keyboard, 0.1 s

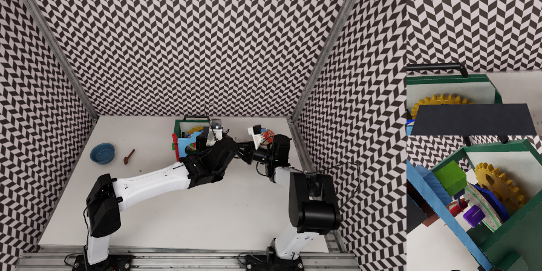R 128 683 505, -88 12 45, 45 48 76, 20. L 38 588 486, 1 26 97, 100 3 -2, 74. Camera 870, 0 77 64, 100 0 0

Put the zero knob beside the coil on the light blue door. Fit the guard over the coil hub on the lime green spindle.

R> x1 L> f2 w1 x40
